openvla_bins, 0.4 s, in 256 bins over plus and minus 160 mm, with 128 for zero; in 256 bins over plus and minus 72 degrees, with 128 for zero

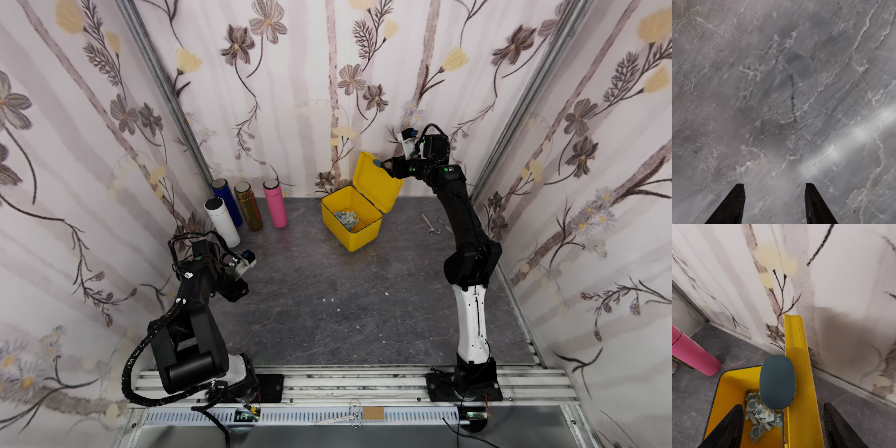R 184 -206 931, -60 -28 75, 80 -27 54, 55. L -309 209 884, 19 38 91, 82 45 -36, 41. Camera 897, 1 -63 -77

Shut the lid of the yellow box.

128 129 130 128 128 128 141 128 128 128 128 128 128 105
